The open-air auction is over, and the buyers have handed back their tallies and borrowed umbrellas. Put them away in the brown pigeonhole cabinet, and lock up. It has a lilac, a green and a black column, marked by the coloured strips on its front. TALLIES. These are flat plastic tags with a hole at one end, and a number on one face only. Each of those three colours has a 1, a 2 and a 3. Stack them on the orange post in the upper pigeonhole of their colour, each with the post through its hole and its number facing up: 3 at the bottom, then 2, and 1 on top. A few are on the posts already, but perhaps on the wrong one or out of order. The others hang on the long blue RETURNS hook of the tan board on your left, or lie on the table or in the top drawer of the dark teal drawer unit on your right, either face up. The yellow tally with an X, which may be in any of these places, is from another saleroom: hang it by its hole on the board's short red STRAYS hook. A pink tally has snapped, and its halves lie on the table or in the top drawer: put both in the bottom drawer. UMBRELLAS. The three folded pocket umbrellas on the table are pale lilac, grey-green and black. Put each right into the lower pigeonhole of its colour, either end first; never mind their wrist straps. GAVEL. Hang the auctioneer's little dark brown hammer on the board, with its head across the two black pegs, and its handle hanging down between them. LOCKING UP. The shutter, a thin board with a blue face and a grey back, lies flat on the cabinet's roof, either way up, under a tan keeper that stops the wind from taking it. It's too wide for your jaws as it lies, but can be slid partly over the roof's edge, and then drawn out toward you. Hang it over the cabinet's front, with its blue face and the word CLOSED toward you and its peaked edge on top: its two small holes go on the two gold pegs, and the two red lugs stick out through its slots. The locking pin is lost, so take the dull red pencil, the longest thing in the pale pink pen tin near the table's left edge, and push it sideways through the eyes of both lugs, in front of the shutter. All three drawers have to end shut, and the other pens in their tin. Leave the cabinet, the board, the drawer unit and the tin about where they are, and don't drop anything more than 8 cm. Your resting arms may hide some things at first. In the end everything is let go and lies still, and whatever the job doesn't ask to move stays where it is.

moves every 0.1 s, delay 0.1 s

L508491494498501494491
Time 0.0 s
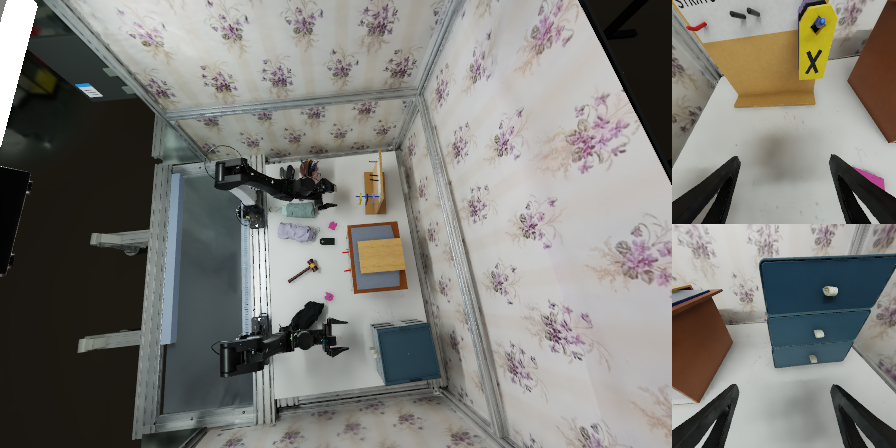C573 R511786216598520502502504400089 L499792369586549511506511401090

L516483488496503487491
L523474483494504481486
L527469480493505477490
L528464478492505475485
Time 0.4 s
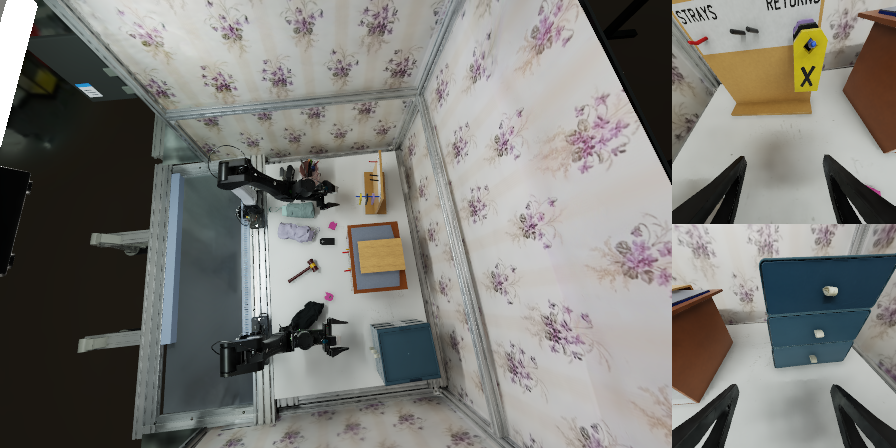C573 R511786216598520502502504400089 L504789366591540508505508400072

L529462478492506474490
L527467484494504480495
L524472490496503485500
L521475494497502488500
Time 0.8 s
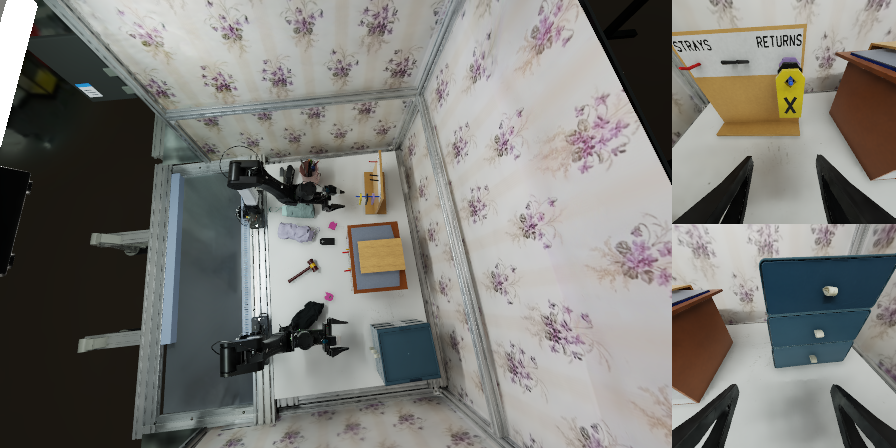C573 R511786216598520502502504400089 L510785362596528504503503400063

L518480495498502491500
L515487495498502494500
L515489495498502495500
L515489495498502495500
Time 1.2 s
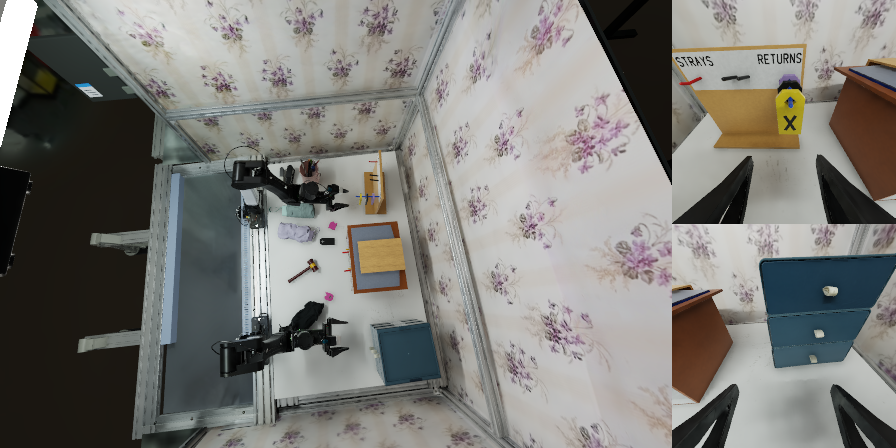C573 R511786216598520502502504400089 L514783362597523504503502400063

L512490495498502495500
L509490495499502495500
L507490495499502496500
L506490495499502496500
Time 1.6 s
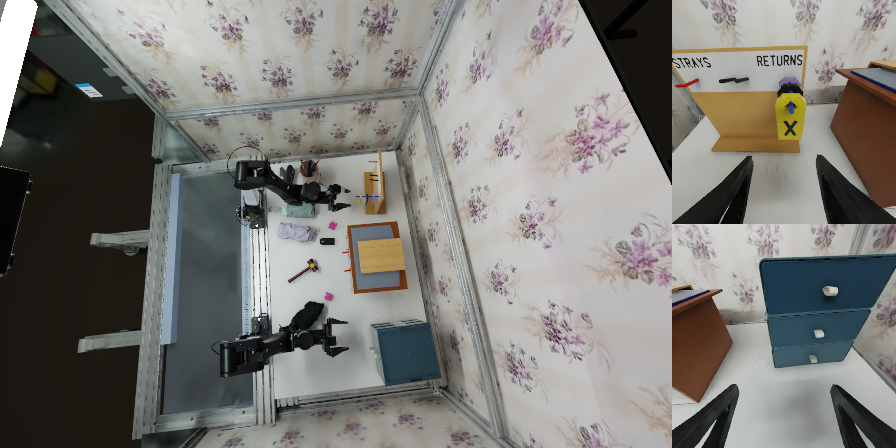C573 R511786216598520502502504400089 L516783362598522504503501400063

L506490495499502496500
L506490495499502496500
L505491495499502497500
L504495497
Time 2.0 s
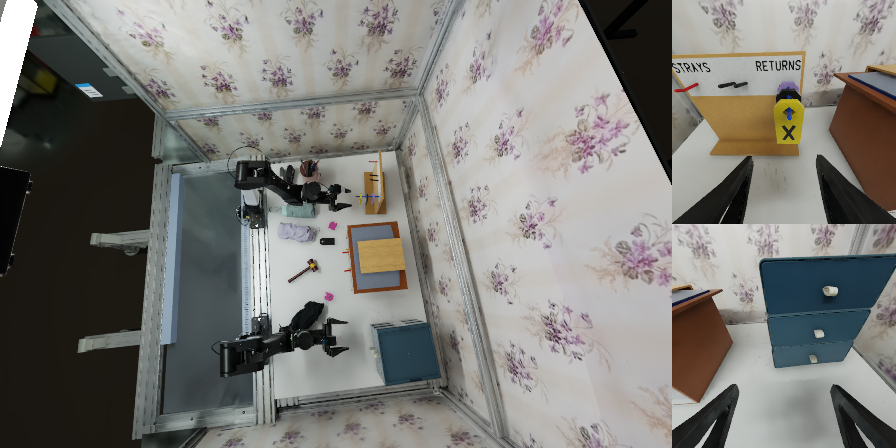C573 R511786216598520502502504400089 L517780361598519502502501400063

L502498498
hold
hold
hold
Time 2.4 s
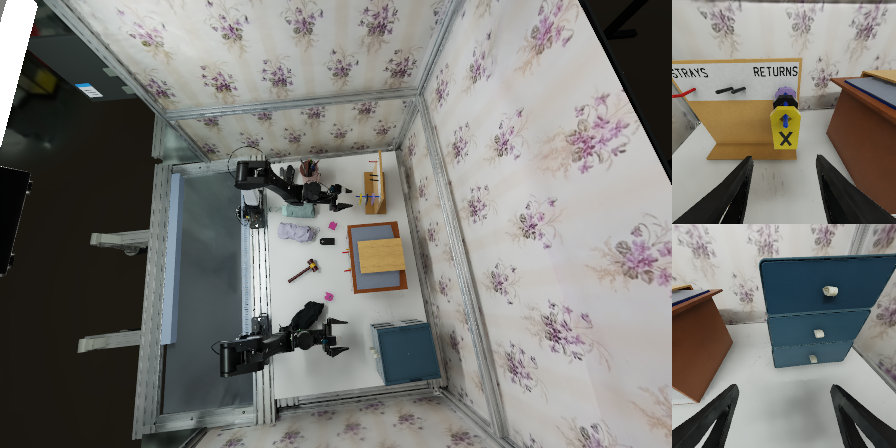C573 R511786216598520502502504400089 L518780361598518501501500400063

L508503500
L514504500
L518505500
L515504500
L510503499
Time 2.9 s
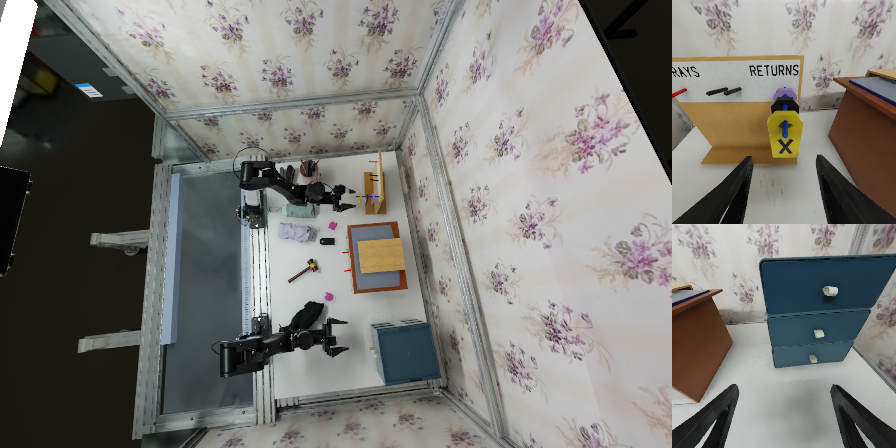C573 R511786216598520502502504400089 L523781360598519501501500400063

L508502500
L507502500
L508502501
L508503501
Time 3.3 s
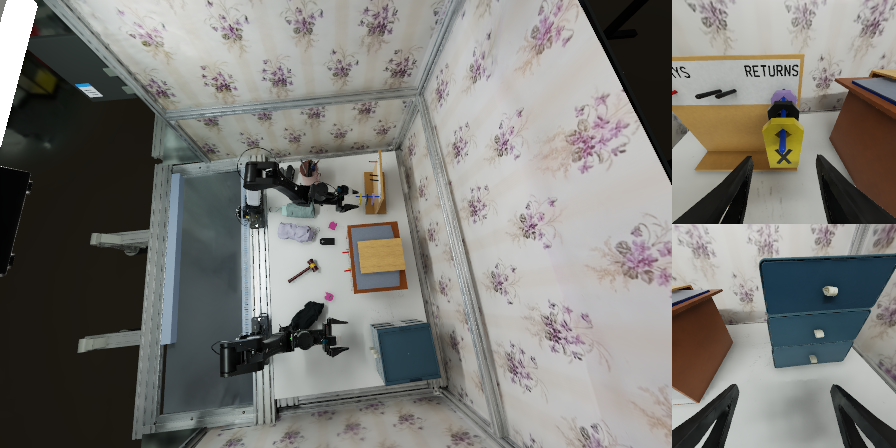C573 R511786216598520502502504400089 L525782360598518501501500400063

L509503501
L506502501
L503502501
L501502501
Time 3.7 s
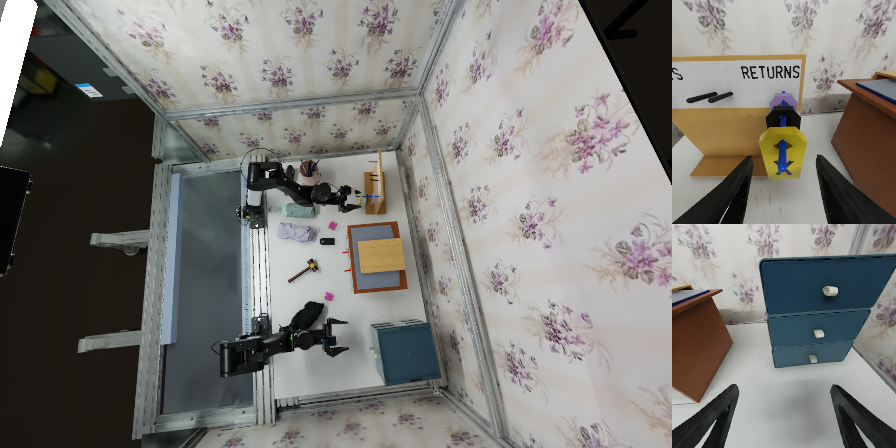C573 R511786216598520502502504400089 L528782360598518501501500400063

L500503501
L500503501
L500503501
L500503501
L500502501
L500502501
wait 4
L500501501500500500460
L500500501500500500460
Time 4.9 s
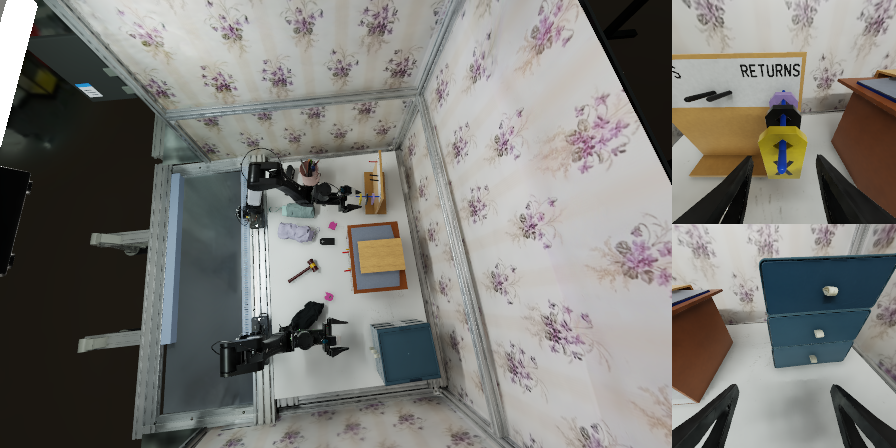C573 R511786216598520502502504400089 L528782360598519501501500400053

L500500501500500500479
L500499501500500500490
L500499501500500500490
L500499501500500500490
L497498500
L493497500
L492496500
L490496500
L484494500
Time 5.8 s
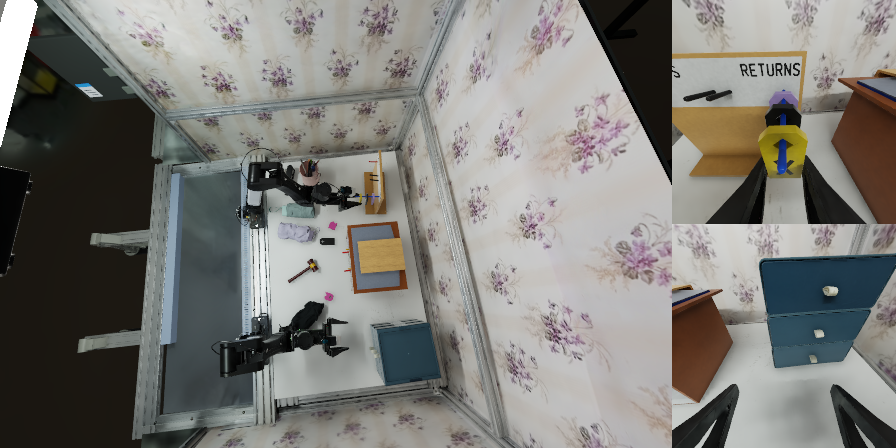C573 R511786216598520502502504400089 L528783360598519501501500400034

L480492500
L475492499
L473492499
L467493499
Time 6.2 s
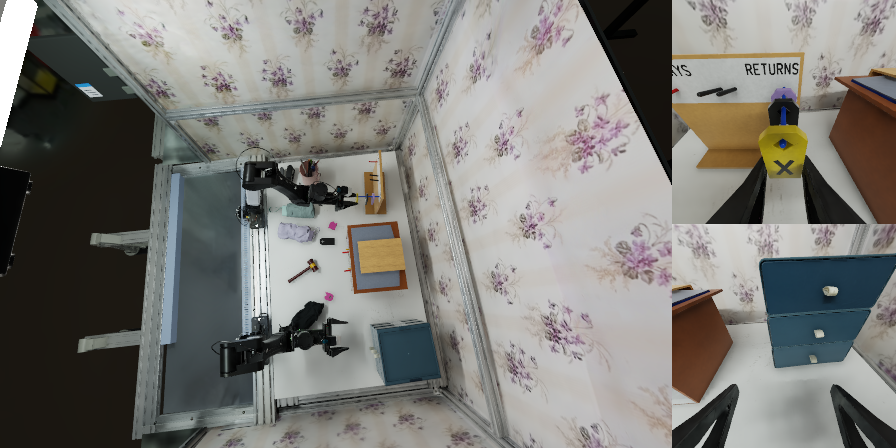C573 R511786216598520502502504400089 L522782360598520501501500400034

L464493500
L477489514500500501490
L492486529500500504490
L503488539500500507490
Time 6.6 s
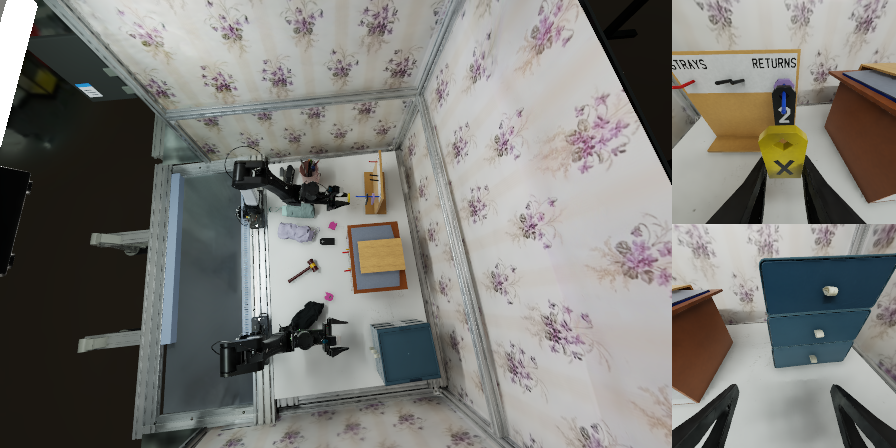C573 R511786216598520502502504400089 L514781364597522502502499400034

L507490540500502510490
L507492534500504511490
L505494532500506512490
L504496532501506513490
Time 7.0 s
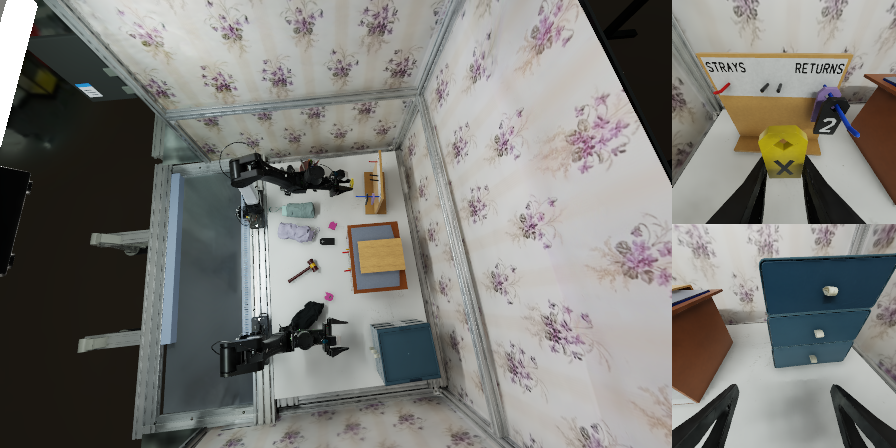C573 R511786216598520502502504400089 L518778380595531505506498400034

L504497532501506514490
L504501531500506514490
L504508530499506516490
L502513527499505516490
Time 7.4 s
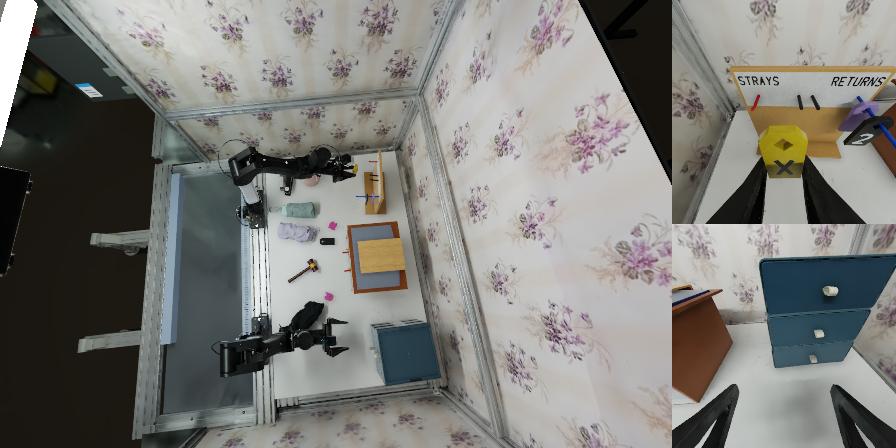C573 R511786216598520502502504400089 L522773394592540505505500400034

L501512522499505514490
L500510516499505512490
L499508509499505509490
L502508503499504506490
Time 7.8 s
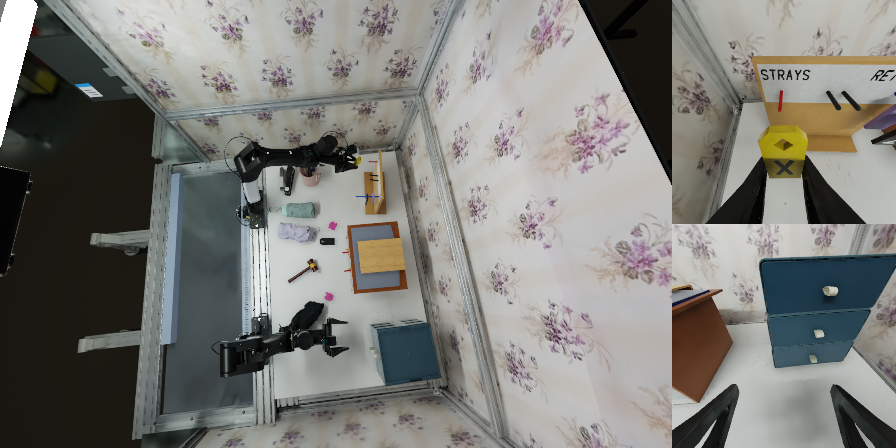C573 R511786216598520502502504400089 L524774402587549504504500400034

L505508499499504504490
L508506498500503502490
L509504499500503501490
L509501499
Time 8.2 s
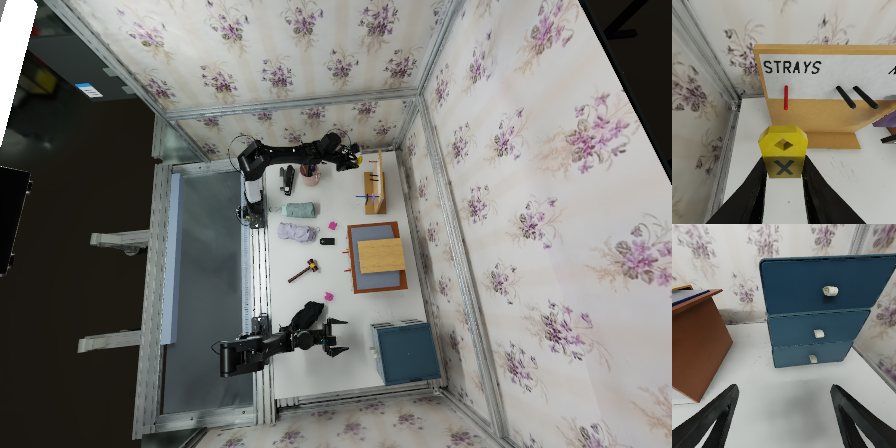C573 R511786216598520502502504400089 L525777403585553502503499400034

L510499500
L510499499
L508500498
L505500497
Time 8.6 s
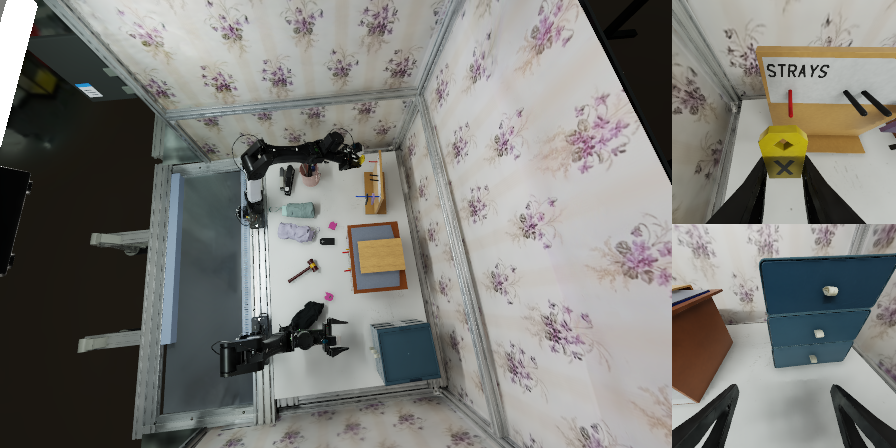C573 R511786216598520502502504400089 L528777404585553502503499400034

L503500496
L502499496
L502498496
L502498496
L502499496
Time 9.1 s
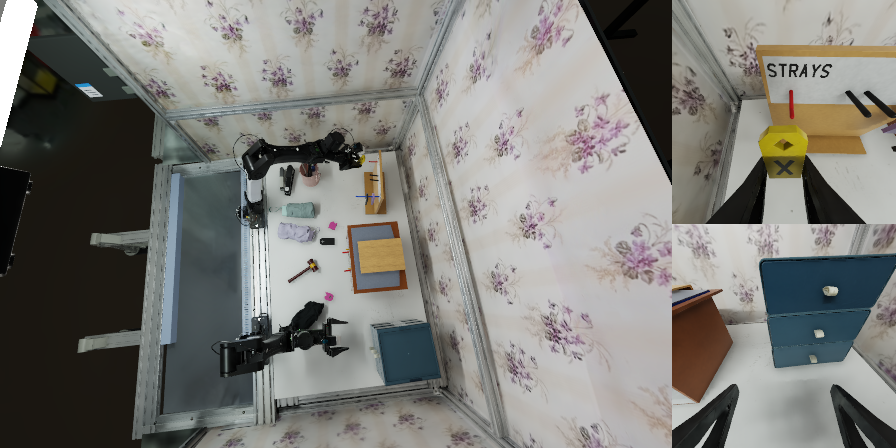C573 R511786216598520502502504400089 L528777404584554502503499400034

L502499496
L501500498
hold
hold
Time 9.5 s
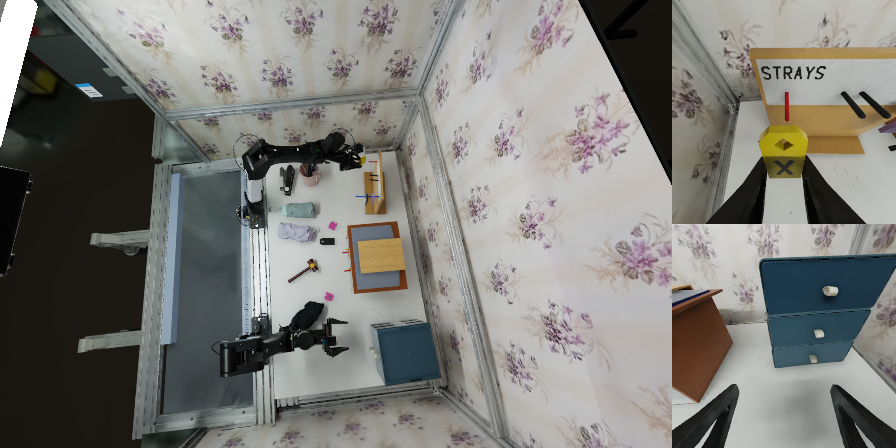C573 R511786216598520502502504400089 L529777403585553501501499400034

hold
hold
L502502500500500501490
L505504500
L506506499
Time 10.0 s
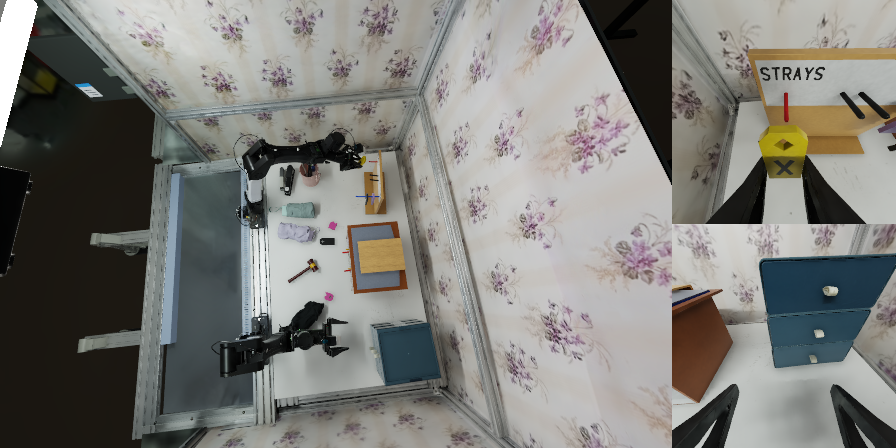C573 R511786216598520502502504400089 L529777403585553500501499400034

L506507498500501502490
L506506498
L506504499
L503502499
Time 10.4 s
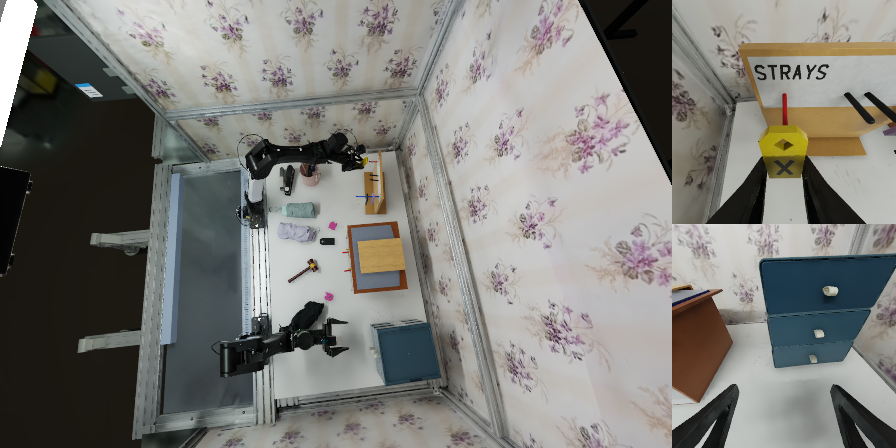C573 R511786216598520502502504400089 L532779403584554499500499400034

L501502500
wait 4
L501502500
L503503501
L504503501
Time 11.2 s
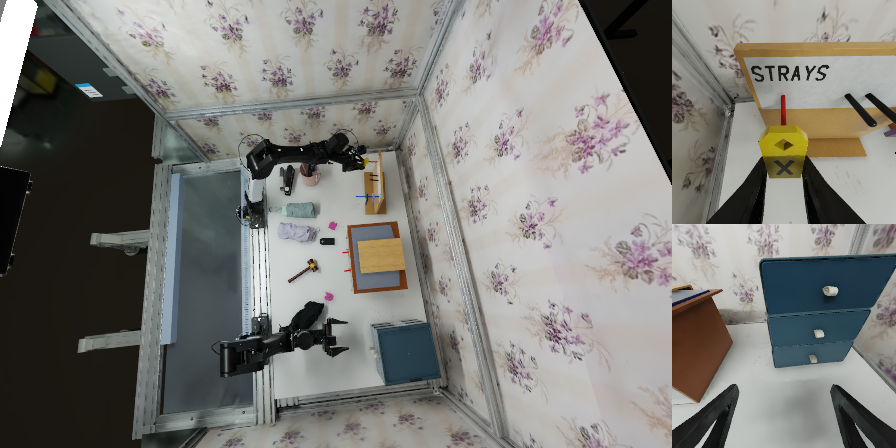C573 R511786216598520502502504400089 L532779403584554499499499400034

L504503501
L504502501
L504501501
L505501502
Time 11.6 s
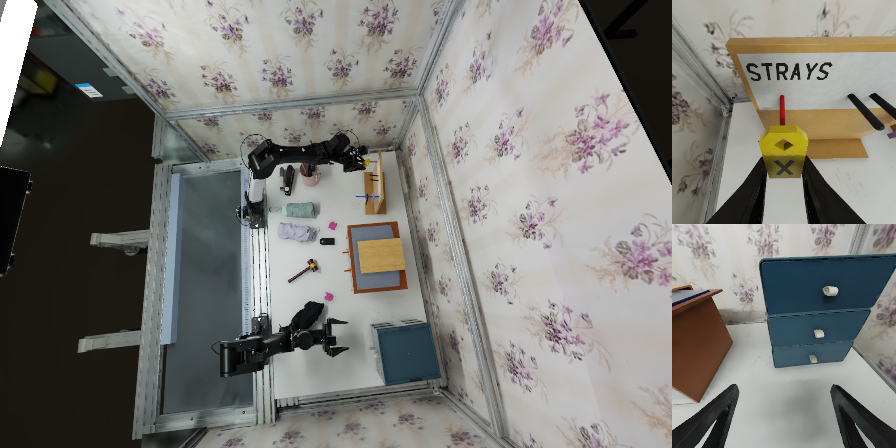C573 R511786216598520502502504400089 L533780402584555498499499400034

L504502502500500500490
L504502502
L504502502
L503501501
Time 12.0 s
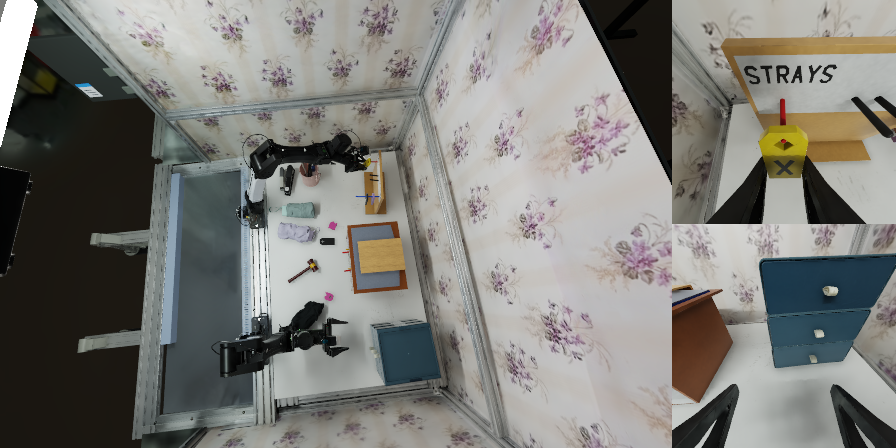C573 R511786216598520502502504400089 L535781403584555498498499400033

hold
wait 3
L502501500
L503502500
L505502500
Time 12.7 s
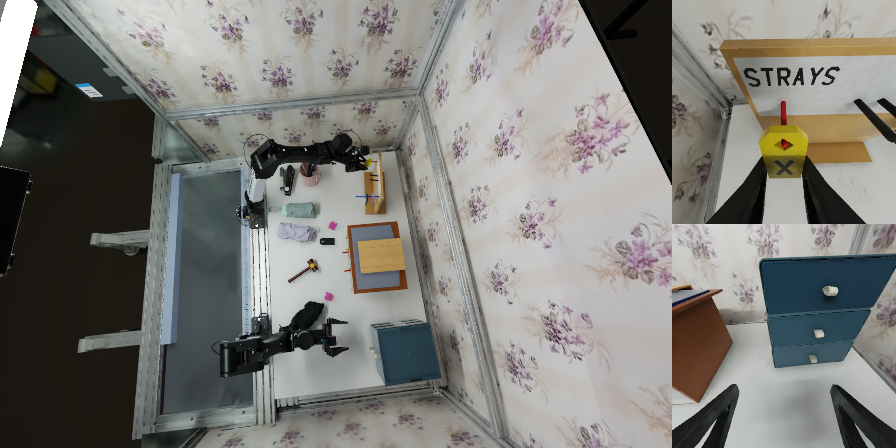C573 R511786216598520502502504400089 L536781403584555498498499400033

L505502500
L504501501
hold
L500501501500499500523
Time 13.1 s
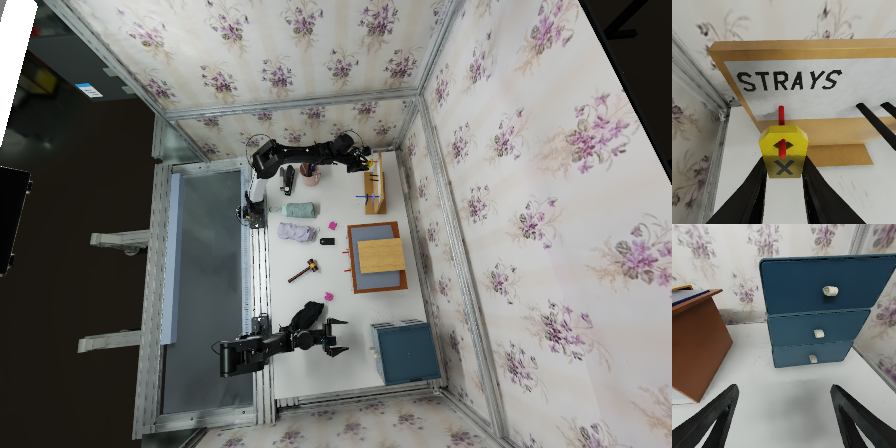C573 R511786216598520502502504400089 L537782402584554497498499400033

L500501501500499500523
L499501501500499500516
hold
hold
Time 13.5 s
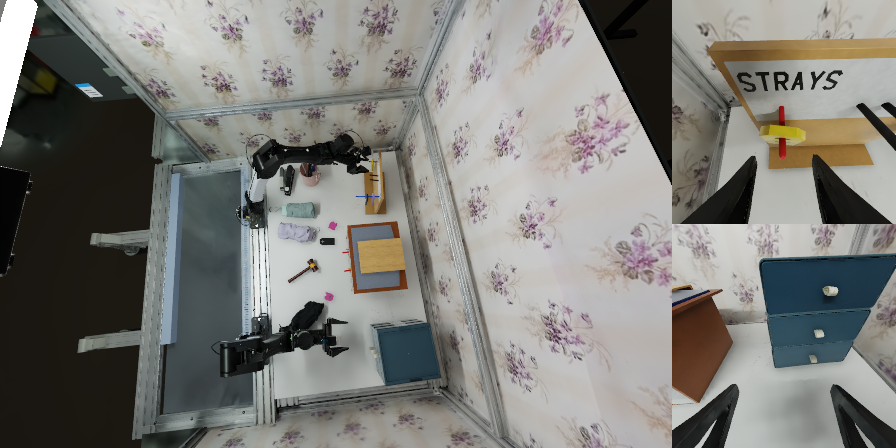C573 R511786216598520502502504400089 L537782402584555497498499400055

hold
hold
hold
L487497500
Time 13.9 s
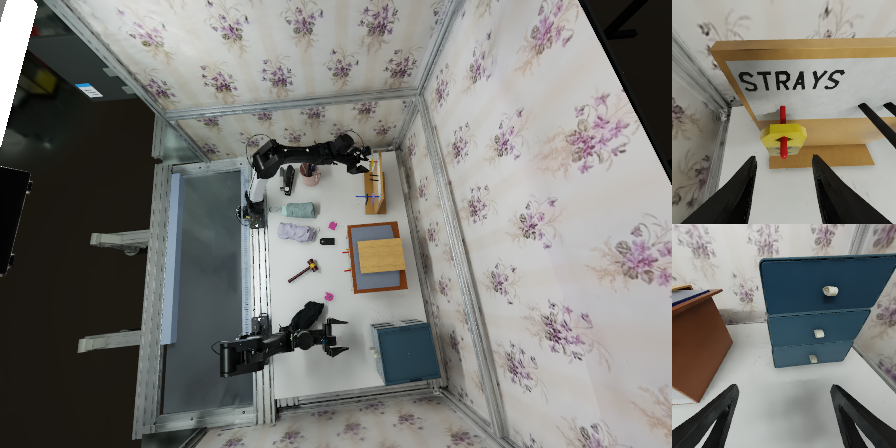C573 R511786216598520502502504400089 L537782403584555498498499400055

L474493500500498500500
L462489492500497498500
L460476486501497492500
L473469491502498490500
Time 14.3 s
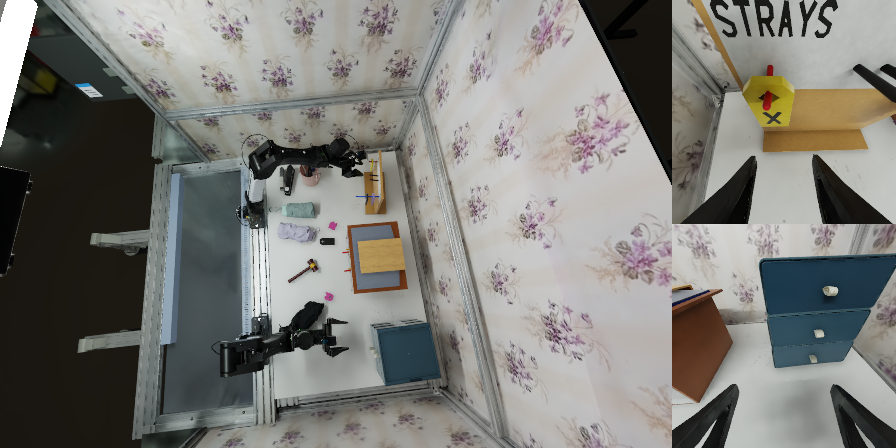C573 R511786216598520502502504400089 L529786399581558497499497400055

L481471486502498486500
L483478478502499484500
L477485470501499483500
L482480464501499480500
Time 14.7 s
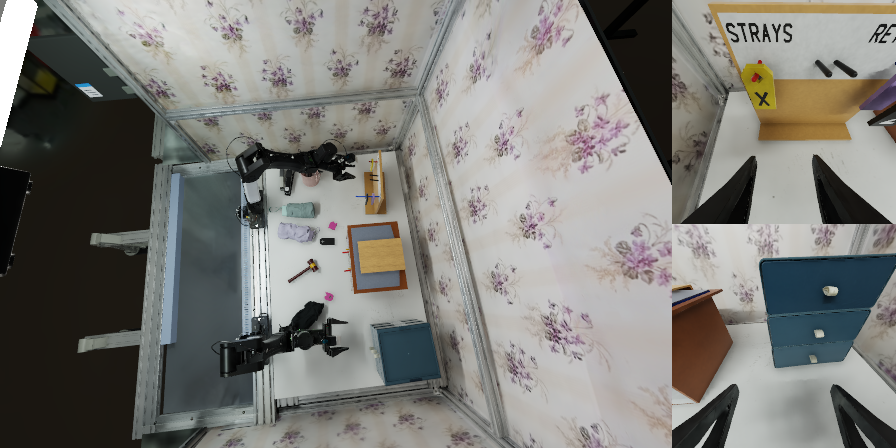C573 R511786216598520502502504400089 L520784394586551499500498400055

L488472464502498476500
L492469467502498475500
L498469467502497474505
L503469466502497473505
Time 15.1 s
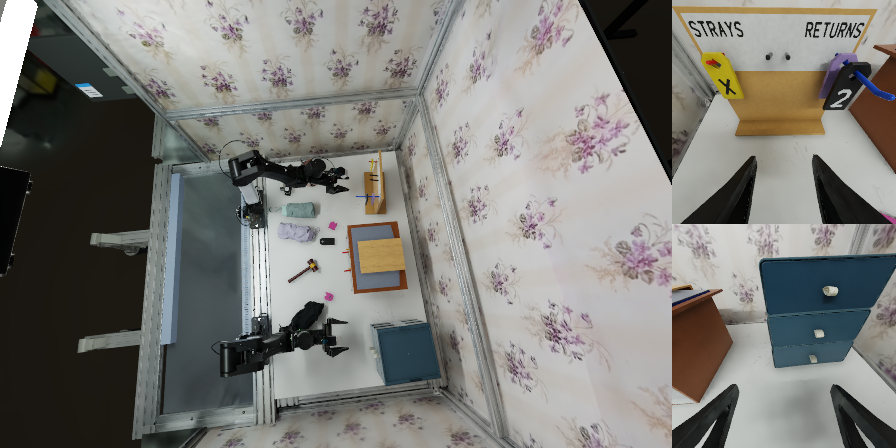C573 R511786216598520502502504400089 L514785378593537498498498400057

L505469471502496475500
L509474474501496476500
L511480479500495479500
L511484481500495481500
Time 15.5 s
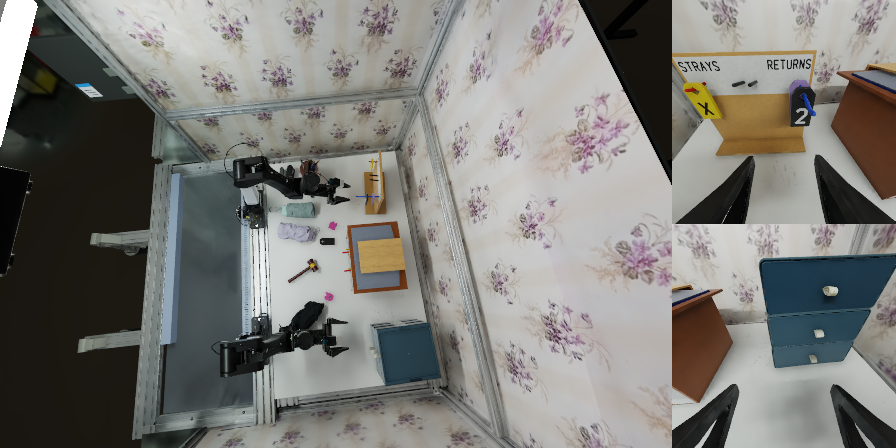C573 R511786216598520502502504400089 L516781365598518497497500400060

L508484485500496483500
L504483494499496487500
L506484501499496490500
L509486503499497493500
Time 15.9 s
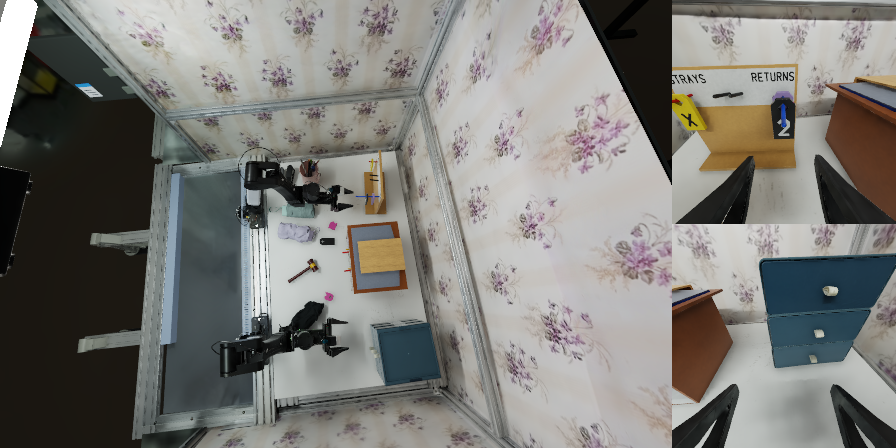C573 R511786216598520502502504400089 L519780360600508499499500400060

L512491502499498495500
L513492500500499496500
L511493500500499496500
L510493499500499497500
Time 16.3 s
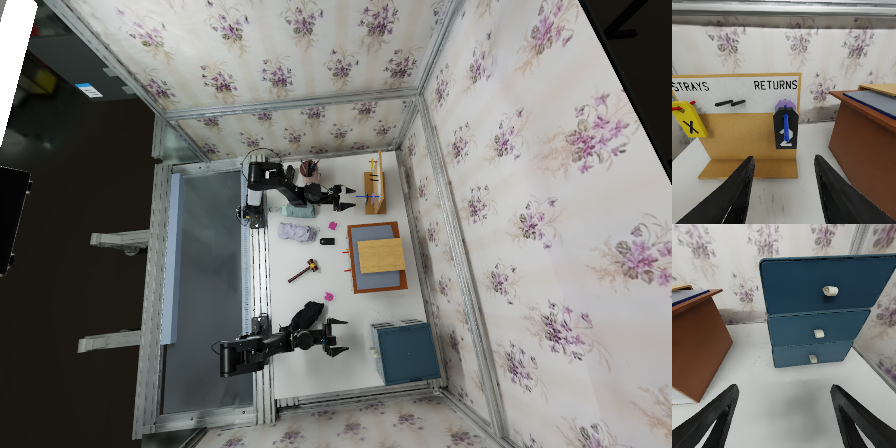C573 R511786216598520502502504400089 L522778361600504500500500400060

L510494500
L509494500
L507496501
L504498500
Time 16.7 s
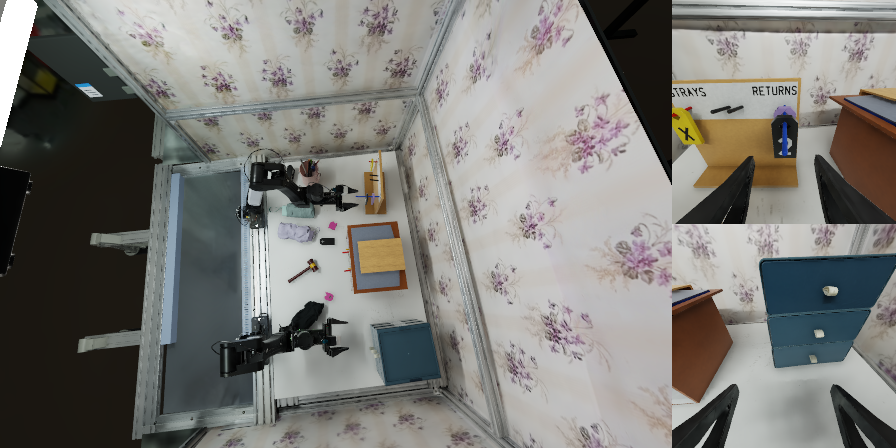C573 R511786216598520502502504400089 L524777360600502501501500400060

L503499500
L502499500
L502499501
L502499501
L502499501
hold
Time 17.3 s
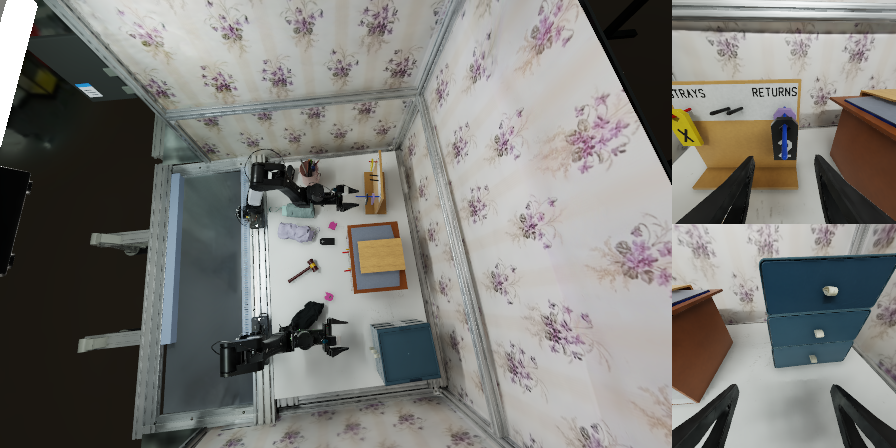C573 R511786216598520502502504400089 L525777360600502501501500400060

hold
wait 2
L508501500499500500500
L515500500
L519501500499501499500
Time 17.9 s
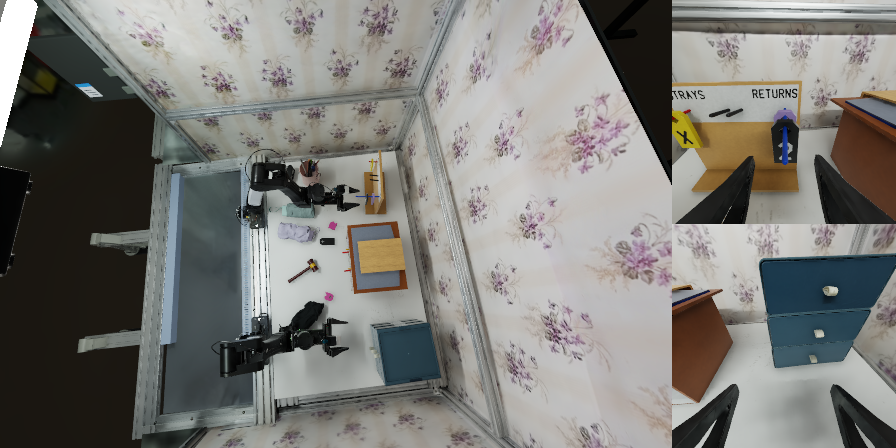C573 R511786216598520502502504400089 L526777360600501501501500400060

L516502500
L510503499
L507502500
L507501500
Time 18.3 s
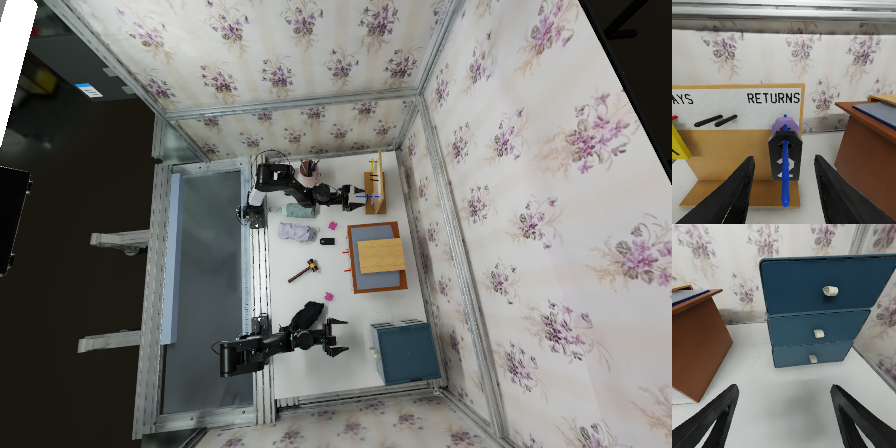C573 R511786216598520502502504400089 L531777360600500501501500400060

L509501500
L509502500
L509503500
L506503500
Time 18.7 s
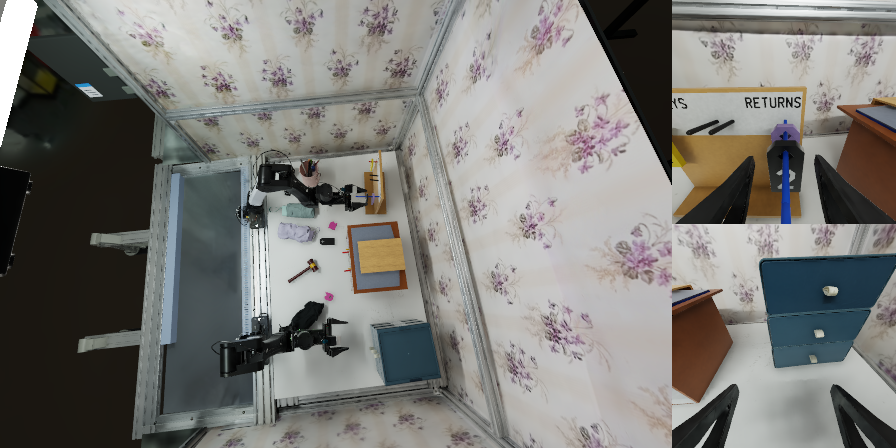C573 R511786216598520502502504400089 L535776361600499501501500400060

L503503500
L501503500
L500502500
hold
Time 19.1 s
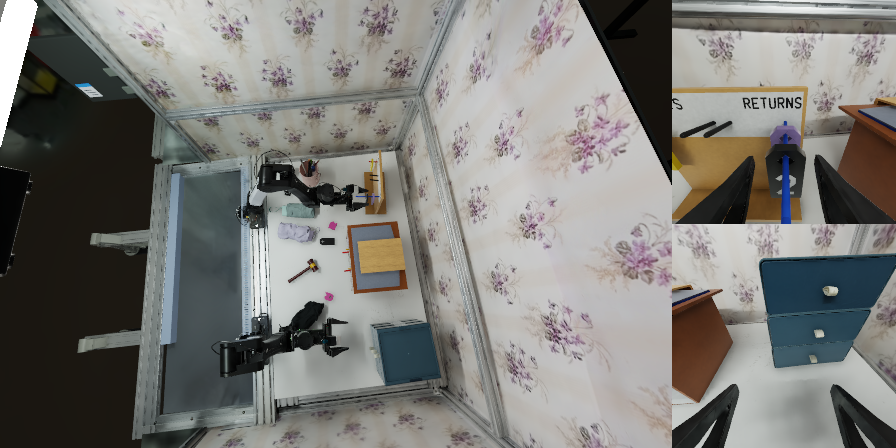C573 R511786216598520502502504400089 L535776361600500501501500400060

hold
hold
hold
L500500499500501500463
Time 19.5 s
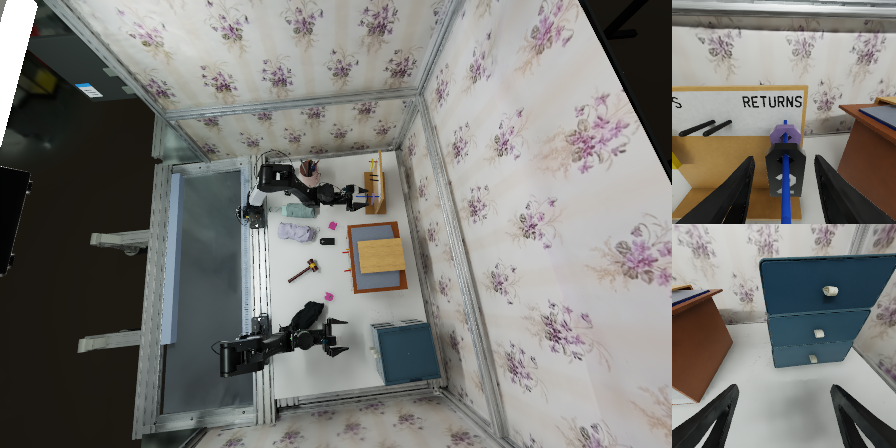C573 R511786216598520502502504400089 L535777361600500501501499400060

L500500499500501500463
L500500499500501500480
L500500499500500500489
L500499499500500500489
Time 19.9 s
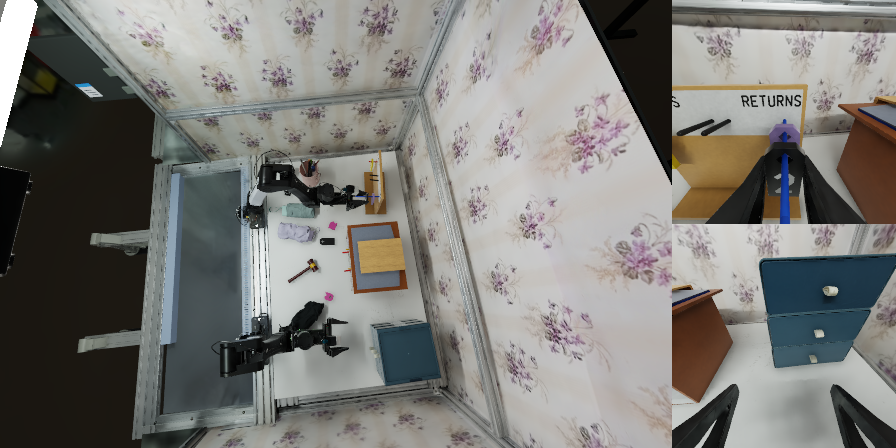C573 R511786216598520502502504400089 L535777360600501501501499400034

L500500500500500500489
R493493511499499499500 L493499501
R487486523 L485498500
R480479532498498498500 L478497499
R484485521 L479497499
R483496516497503501495 L481497500
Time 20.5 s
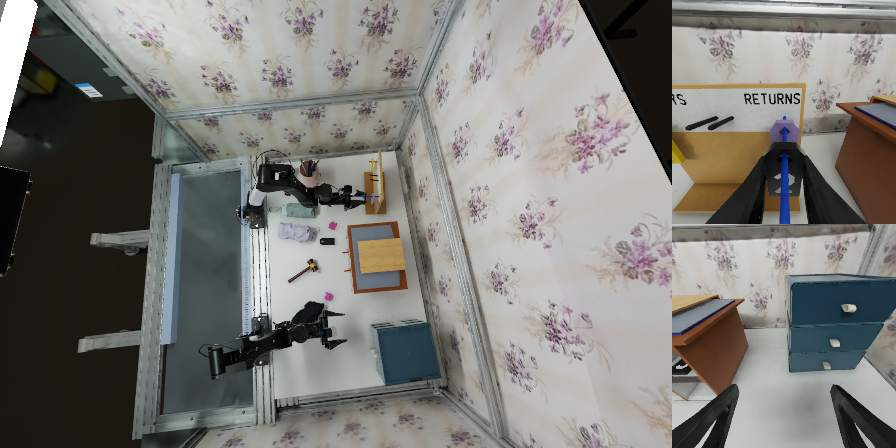C573 R507777227599513509509503400089 L532777360600501501501499400034

R481503518496504503495 L483496500
R476500527495502502500 L481496500
R482496517497503501500 L484496500
R483498514497505500500 L485494500
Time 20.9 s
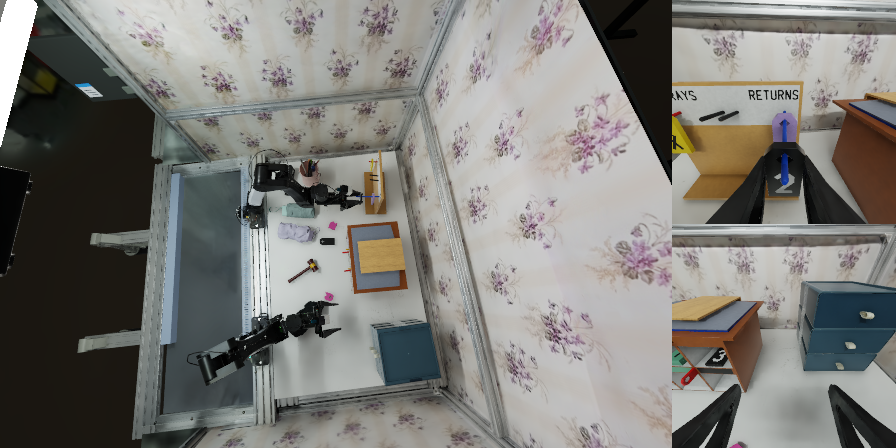C573 R502776236598514512512500401085 L528777360600501501501499400034

R483501517496505501500 L485493500
R478499527496503500500 L483492500
R485498518497504499500 L486492500
R487494516498505498493 L485493500
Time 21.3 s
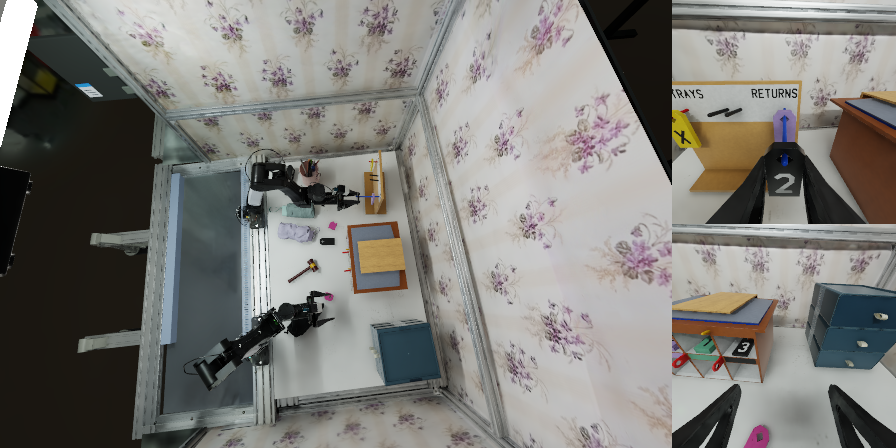C573 R495776246598514514514495401085 L525777360600502501501499400034

R486492520498505497493 L483493500
R482490530498503497500 L479494500
R487491521499504497500 L482495500
R488491519499505497500 L481493500
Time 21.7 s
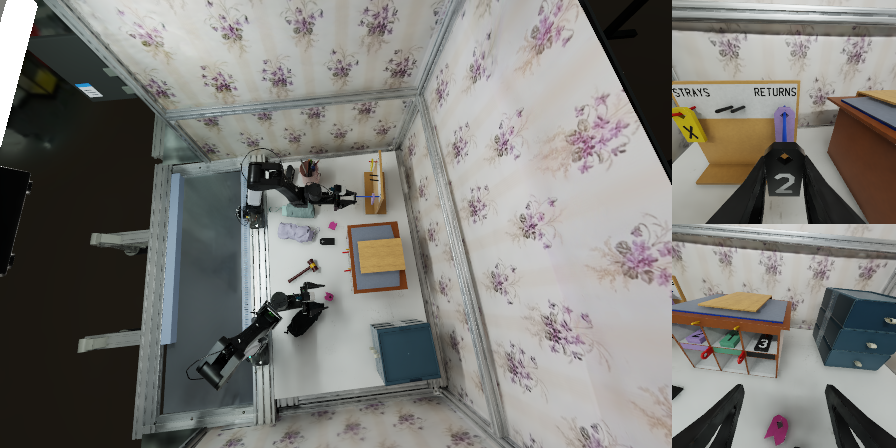C573 R489775255598513515516492402079 L521777360600503500501499400034

R486492521498505497500 L479488500500500497490
R481491530498503497500 L474485500500500496490
R487491522499503497500 L480484500500500495490
R487493520499504497494 L485485491499500500490
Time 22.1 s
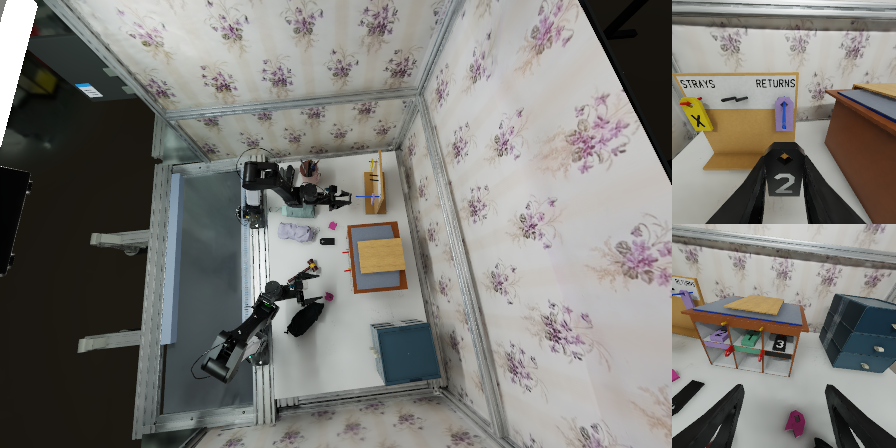C573 R483774265598511516517489402079 L516778360600505500500499400034

R485496523498504497494 L489486482498500505490
R480496532497503497500 L487489475497499510490
R485494524499503497500 L489496482498498510490
R487497522499503497500 L491506486498496513490
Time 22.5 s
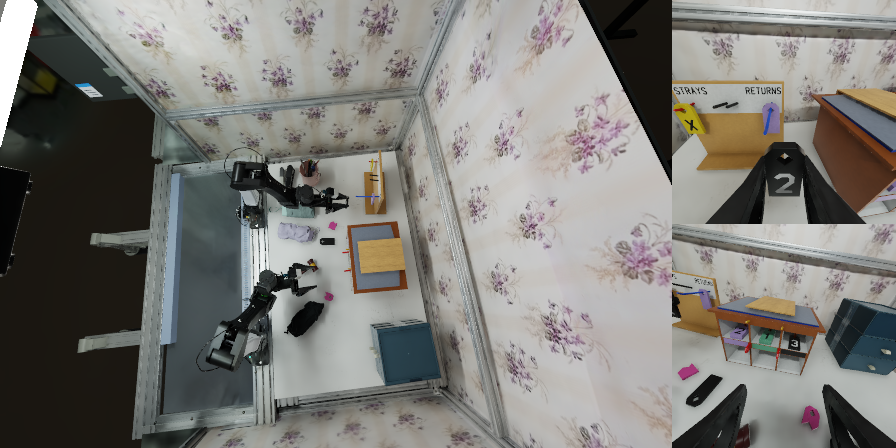C573 R476774277598509518519485403073 L512772352600509496496497400034

R486503523498503497500 L492509487498495516490
R482507531498502496500 L491504482497496517490
R485503524499501497500 L492497487498496511490
R504499515501503497500 L490499484498496515490
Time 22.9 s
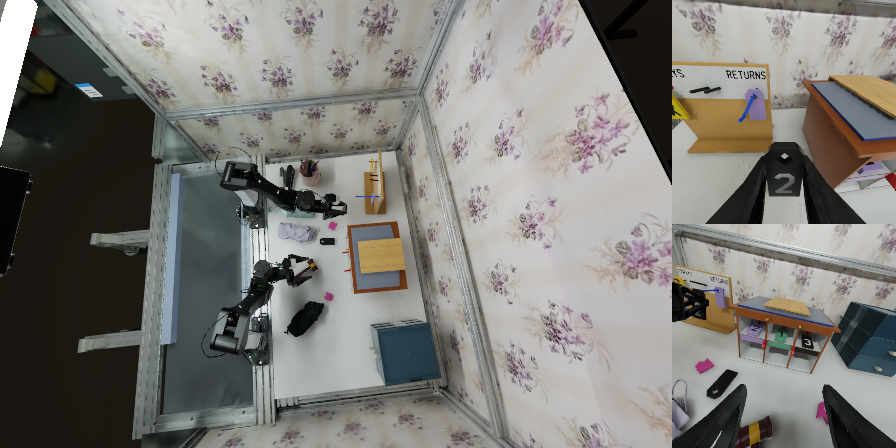C573 R472777284598508518520481404073 L511775346597522496497494400034

R520495510502504498500 L488505477497495520490
R520496508502503498500 L485504467496496524490
R512497506 L483502465496496525490
R503497505 L480507469497494528490
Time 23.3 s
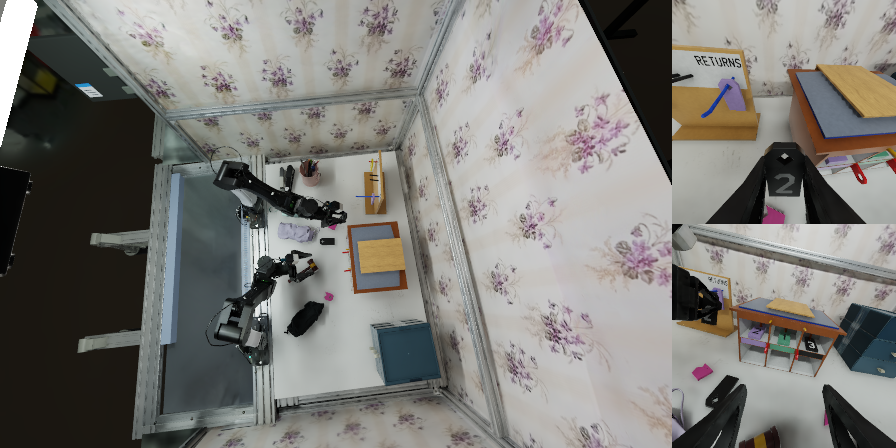C573 R476777287599506515516481403073 L509773332591540493497489401034

R501497504 L477512471498494529490
R500499504 L476515471498494530490
R500499504 L475521472499494532490
R500500503 L474523472499495533490
